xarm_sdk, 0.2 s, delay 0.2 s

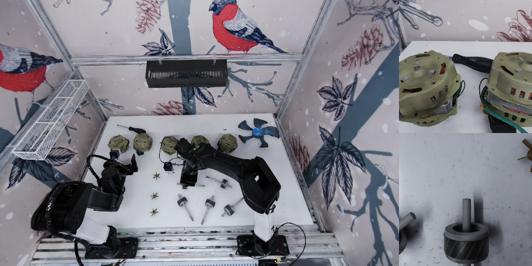R 263 9 90, 3 30 -95, 99 -10 0, 67. L 364 314 120, 97 13 -19, 12 -99 -4, 93. Camera -121 -56 880, 64 0 -77, -2 -100 -1
right.set_servo_cartesian([262.7, 9.4, 90.0, -179.9, -17.5, 84.1])
right.set_gripper_position(610)
left.set_servo_cartesian([364.5, 314.3, 120.5, -167.4, -79.0, -5.3])
left.set_gripper_position(850)

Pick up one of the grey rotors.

right.set_servo_cartesian([265.9, 8.8, 53.4, -179.9, -17.5, 84.1])
right.set_gripper_position(603)
